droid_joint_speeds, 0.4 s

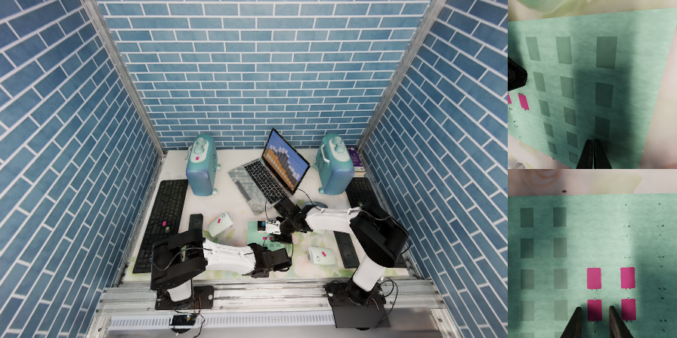R joints 44 100 50 -20 -19 -42, 217 -27 16, 2 45 -89, 100 -3 0, 24. L joints -77 97 48 -31 -22 15, 130 32 15, 41 -6 -91, -91 -1 -41, 0. Camera -129 64 884, 64 -1 -77, -2 -100 0

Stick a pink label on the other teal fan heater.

[0.00, 0.00, 0.00, 0.01, 0.00, 0.02, 0.80, -0.02, 0.05, 0.00, 0.09, 0.10, -0.01, 1.00]
